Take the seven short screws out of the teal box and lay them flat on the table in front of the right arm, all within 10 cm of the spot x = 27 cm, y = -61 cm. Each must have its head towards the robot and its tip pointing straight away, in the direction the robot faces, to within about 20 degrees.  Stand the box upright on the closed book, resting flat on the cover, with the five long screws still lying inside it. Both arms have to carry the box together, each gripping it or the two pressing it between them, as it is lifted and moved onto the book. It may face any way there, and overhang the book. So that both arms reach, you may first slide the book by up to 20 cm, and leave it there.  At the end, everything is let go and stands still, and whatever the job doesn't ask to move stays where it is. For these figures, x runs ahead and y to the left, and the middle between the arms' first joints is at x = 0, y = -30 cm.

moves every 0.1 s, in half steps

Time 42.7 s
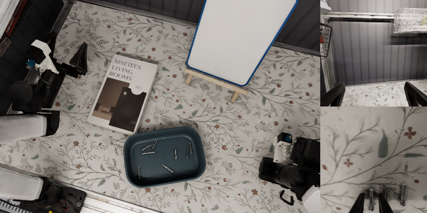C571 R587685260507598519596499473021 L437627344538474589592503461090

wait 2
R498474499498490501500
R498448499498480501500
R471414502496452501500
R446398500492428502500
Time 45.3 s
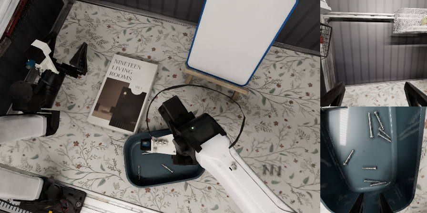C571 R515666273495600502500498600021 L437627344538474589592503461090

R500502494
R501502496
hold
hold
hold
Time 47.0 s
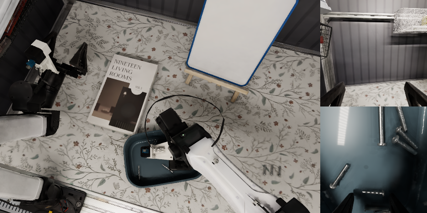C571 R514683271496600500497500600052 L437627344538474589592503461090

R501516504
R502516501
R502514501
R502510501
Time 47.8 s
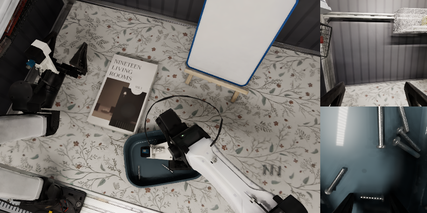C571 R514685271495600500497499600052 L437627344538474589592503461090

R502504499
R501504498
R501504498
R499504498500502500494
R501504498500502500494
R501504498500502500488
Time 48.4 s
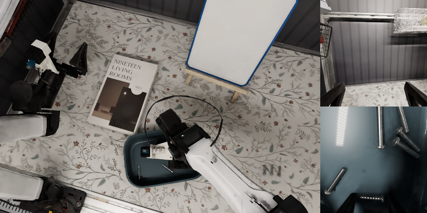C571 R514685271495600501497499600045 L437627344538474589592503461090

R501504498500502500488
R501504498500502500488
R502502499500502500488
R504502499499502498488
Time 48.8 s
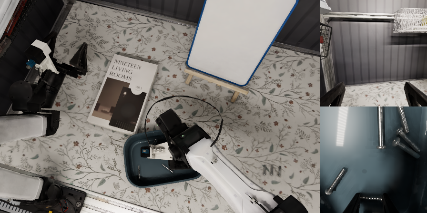C571 R514685271495600501497499600033 L437627344538474589592503461090

R502502499499502498488
R502502499499502498494
R502502499499502498494
R502482499500502500494
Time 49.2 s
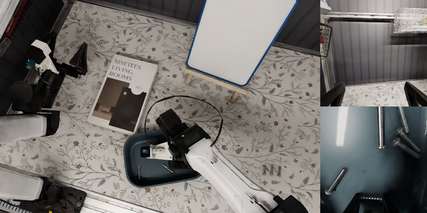C571 R514685271495600501497499600032 L437627344538474589592503461090

R502462499499502498504
R502438499499518498500
R500414500500536500500
R504400505504574501500
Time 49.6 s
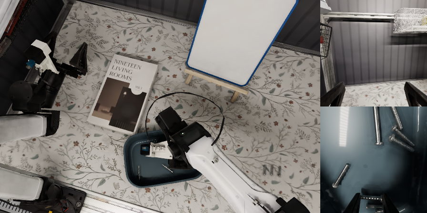C571 R514681271496600499507502600032 L437627344538474589592503461090

R509392503504606501500
R527398498506630500500
R539406497504642499500
R558424493504646499500
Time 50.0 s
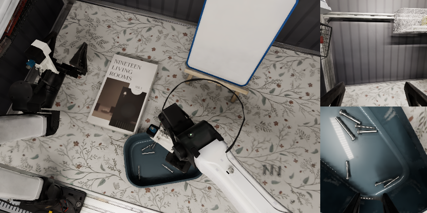C571 R517670270496600501559501580032 L437627344538474589592503461090

R569438494504650499500
R574454495506650498500
R578468489505650496500
R578478489505650496500
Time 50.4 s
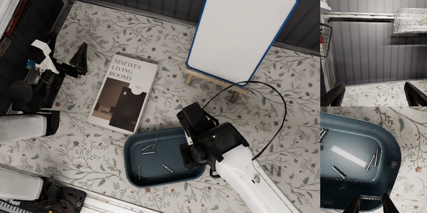C571 R528666268499600502598500522032 L437627344538474589592503461090

R577480494507650496500
R578478495507650496500
R576478496509650495500
R577480494509648495500
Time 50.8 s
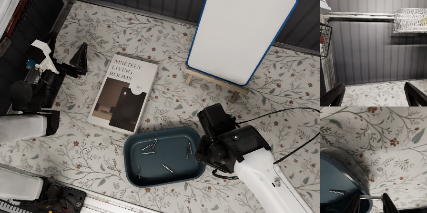C571 R539667266502600500587498451032 L437627344538474589592503461090

R579480491508648493500
R579482491508648493500
R579484491506648492500
R578486489506648492500
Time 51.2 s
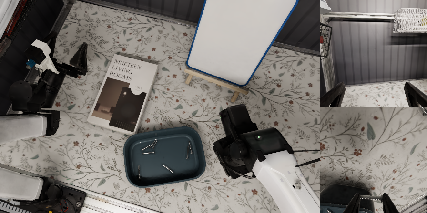C571 R550667265503600498533497406032 L437627344538474589592503461090

R578486489506648492500
R607492489508610491500
R637496490510574493500
R641516496514538492500
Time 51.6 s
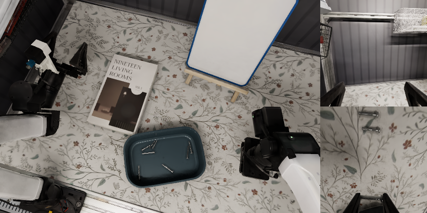C571 R567670263502600495477496403032 L437627344538474589592503461090

R625532505516514491500
R583542511514496490500
R553544517514490490500
R533540519510490491500
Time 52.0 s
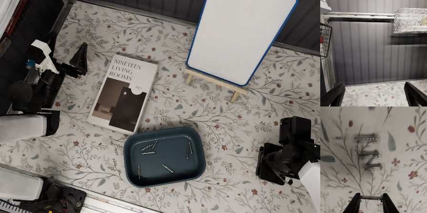C571 R579678261503600498471499404032 L437627344538474589592503461090

R524536518508492491500
R520522519507496489500
R517516516507496489500
R515508508503498491500
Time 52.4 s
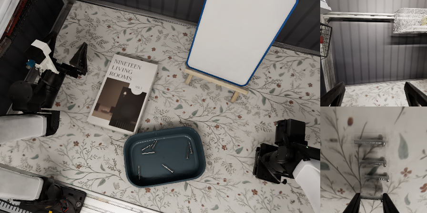C571 R580684262503600500473501404032 L437627344538474589592503461090

R513506500500498492500
R510502493496498493500
R509500487494498493500
R509498489494498493500
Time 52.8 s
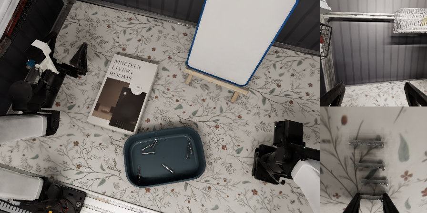C571 R579686261503600499473500404032 L437627344538474589592503461090

R510494493496498493500
R511494495496498493500
R511492495498498492500
R511492495498498492500
R511494495498498492500
R511494495498498492500
R511494495498498494500
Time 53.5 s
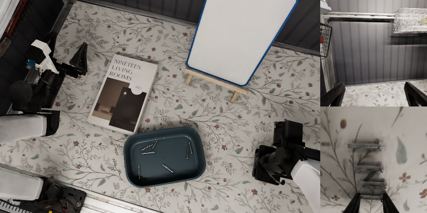C571 R580686261505600498474499403032 L437627344538474589592503461090

R508494498
R502494501
R501494504
R499494504
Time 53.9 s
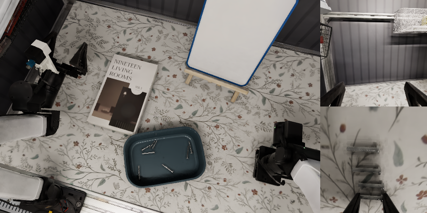C571 R581686260506600496475498403032 L437627344538474589592503461090

R500494506
R500494506
R499496504
R499496504
R499498504
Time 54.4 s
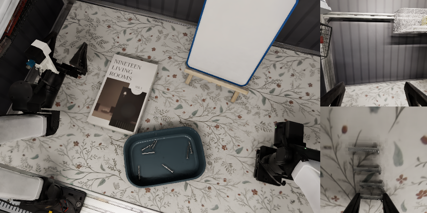C571 R581685260506600497475499403032 L437627344538474589592503461090

R499498504
R497500503
R497500503
R497500503
R497500503
R499500502
R499500502
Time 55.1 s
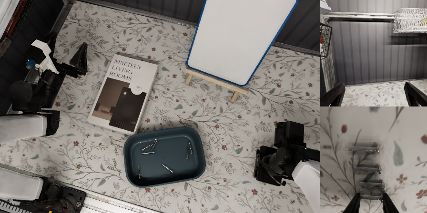C571 R581685260506600497474499403032 L437627344538474589592503461090

hold
R501500502500500500514
R501500502500500500507
hold
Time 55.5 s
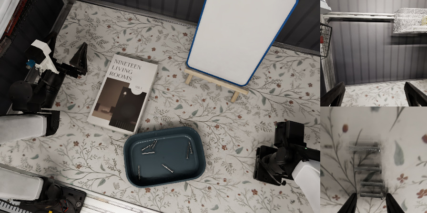C571 R581685260505600498474499403041 L437627344538474589592503461090

hold
hold
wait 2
R498474501499494498500
R498446501499488496500
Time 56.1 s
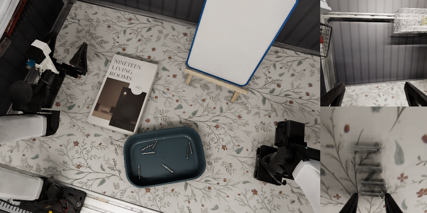C571 R581684261506600498475499403040 L437627344538474589592503461090

R476412505498472492500
R453392504497458489500
R405414503493444483500
R377444501490438480500
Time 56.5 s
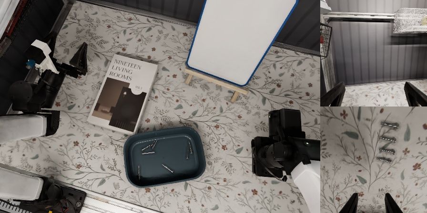C571 R570668267509599505499505400040 L437627344538474589592503461090

R360474500489438478500
R363484510493442477500
R368494521499446475500
R370500526503448474500
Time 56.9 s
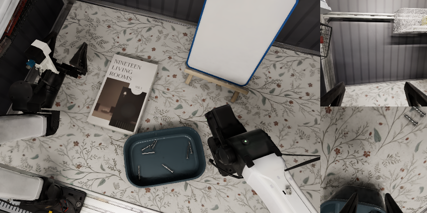C571 R543664269514599509537503407040 L437627344538474589592503461090

R369504531507448475500
R367504536510448476500
R365506538512446478500
R366510540512442478500
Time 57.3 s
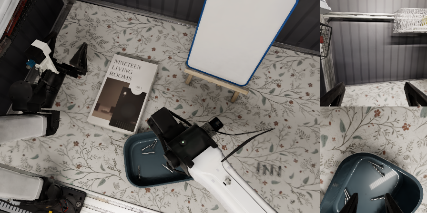C571 R517664275516597519564504423040 L437627344538474589592503461090

R384512537513446480500
R401512534513452480500
R431510529511464482500
R449508526510472484500
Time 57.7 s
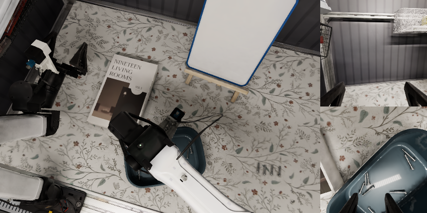C571 R499665279515595528581504441040 L437627344538474589592503461090

R478510517507482488500
R497510511505490488500
R507510508503496491500
R507510508503498491500
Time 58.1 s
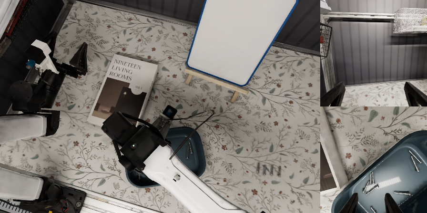C571 R496665279515594530584504445040 L437627344538474589592503461090

R507510508503498491500
R507510508503498491500
R504510507502498493500
R501506504
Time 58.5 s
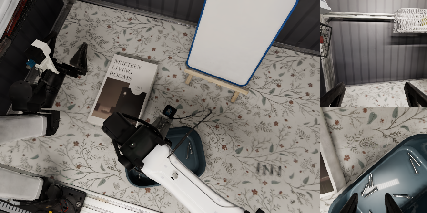C571 R497666280518594530584501446040 L437627344538474589592503461090

hold
hold
hold
hold
R488524495501500502494
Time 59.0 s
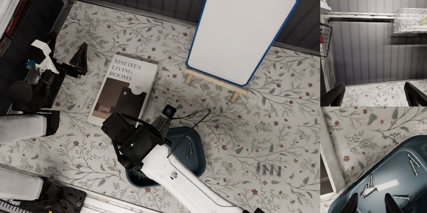C571 R497666281519593531584501447038 L437627344538474589592503461090

R480548489501498502494
R484568488500498500488
R492582488498500499488
R499570496500502500490
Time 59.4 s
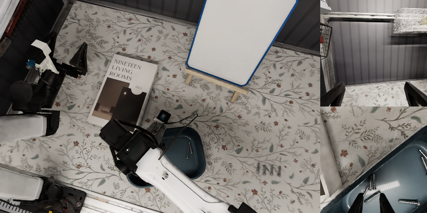C571 R495675279518593531586500449023 L437627344538474589592503461090

R500556500
R501542502
R502534501
R506530500
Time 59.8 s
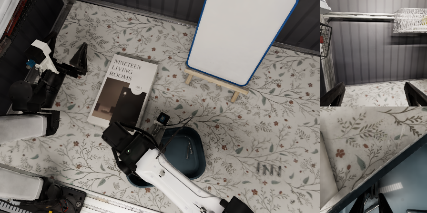C571 R494680279517593533586502449020 L437627344538474589592503461090

R510528499
R511526497
R511526497
R511524497
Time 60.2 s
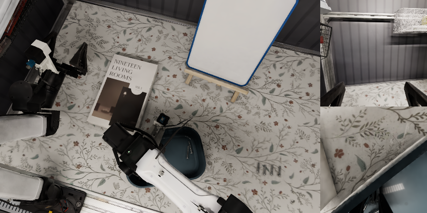C571 R493682280516593533586503449020 L437627344538474589592503461090

R513522496497504497500
R515520494497504497500
R515516494497504497500
R515516494497504497500
R515516494495504497500
R515516494495504497500
R512514492
R510514491
R510514491
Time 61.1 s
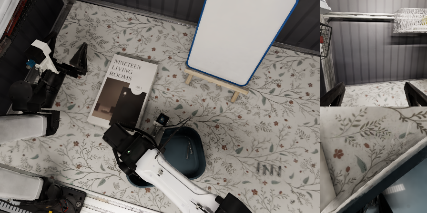C571 R493683280517593534586503449020 L437627344538474589592503461090

R505506494498502499500
R501496498500500500500
R501492498
R503488497498502499500
R505486494
R507486494495502497500
R506488492
R508490491
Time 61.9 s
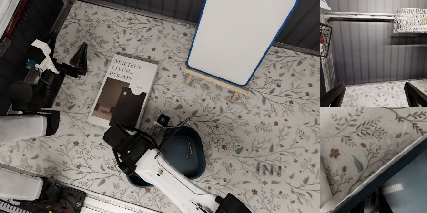C571 R494683279519593532586501448020 L437627344538474589592503461090

R503490495
R499488498
R499488498
R498488499
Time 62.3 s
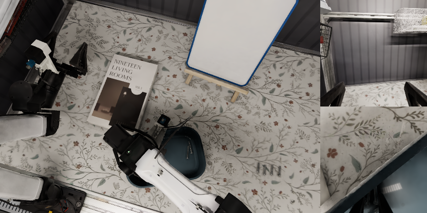C571 R495683279519593532586500448020 L437627344538474589592503461090

R498488499
R498488499
R498488499
R496488501
R494488502
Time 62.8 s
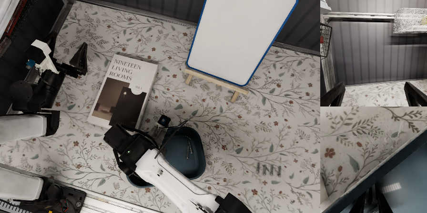C571 R495683278520593531585499448020 L437627344538474589592503461090

R494488502
R495488504
R493488504
R495488504
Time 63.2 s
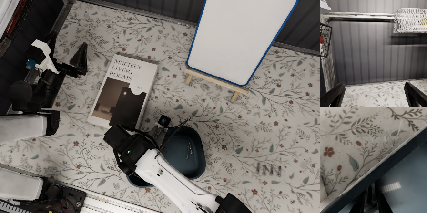C571 R495683278519593530585499448020 L437627344538474589592503461090

R495488506
R495490506
R497494503
hold
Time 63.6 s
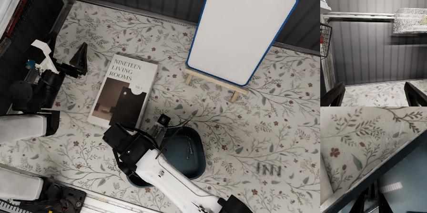C571 R494682279518593532585501448020 L437627344538474589592503461090

hold
hold
R502502501500498500505
R505502503500498500505
R507502504498496501500
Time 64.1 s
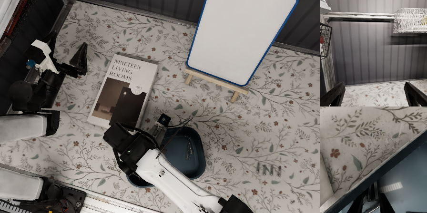C571 R495681279518593532585501448024 L437627344538474589592503461090

R509504503
R509508502498492499500
R510512497498492499500
R507516496498492499500
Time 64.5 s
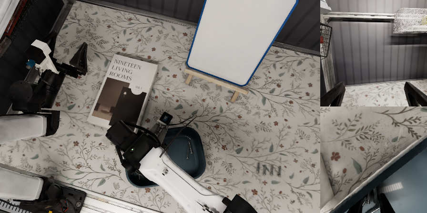C571 R496681280517593532586502448024 L437627344538474589592503461090

R505516494498494499500
R503518497
R501518498
R503520497
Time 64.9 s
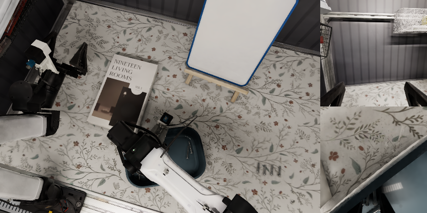C571 R496682280516593532586503449024 L437627344538474589592503461090

R503520497
R503522497
R505522496499496496500
R505522496497496497500
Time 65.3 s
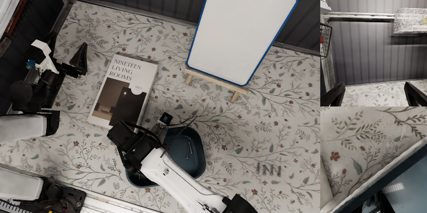C571 R496682280515593532586503449024 L437627344538474589592503461090

R505522494496496495500
R505520494496496495500
R505518494496496495500
R505518494496496495500
R505518494496496495500
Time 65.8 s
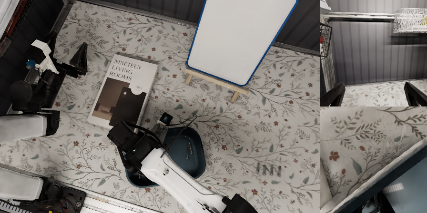C571 R496683280515593532586503450024 L437627344538474589592503461090

R505518494
R503516497
R503514497
R501510498
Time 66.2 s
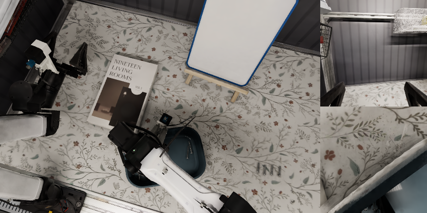C571 R496684280516594531587501451024 L437627344538474589592503461090

R502504499
R500502500
hold
R500502500500500500495
R500502500500500500495
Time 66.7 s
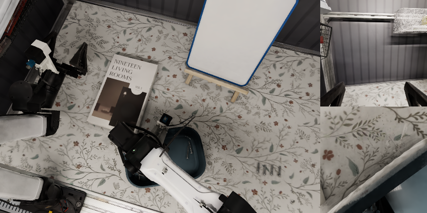C571 R496685279517594531587501451022 L437627344538474589592503461090

R500502500500500500492
R500502500501500502492
R500502500501500502492
R498502501501500502494
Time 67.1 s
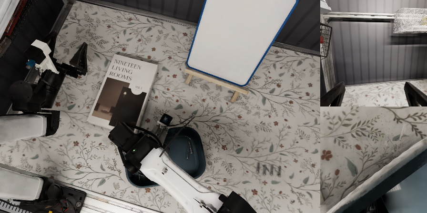C571 R497685279518593531587500451010 L437627344538474589592503461090

R498502499501500502495
R498502499501500502495
R498502499501502502495
R498502501501502502495
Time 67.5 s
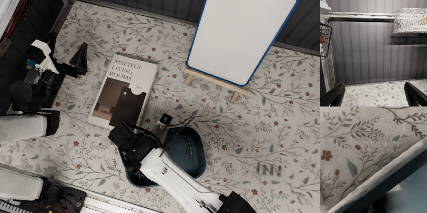C571 R497685279518593531587500451008 L437627344538474589592503461090

R500502500501502502506
R500502500
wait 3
R498484499
R498466499
R499430498501500502500
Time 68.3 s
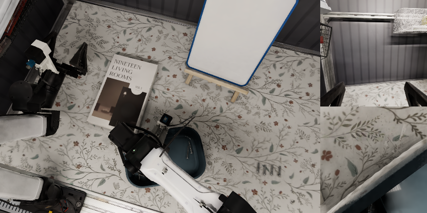C571 R497684279518593531587499451008 L437627344538474589592503461090

R498396501501498502500
R529366498501494504500
R562350490503490503500
R612380475502488501500
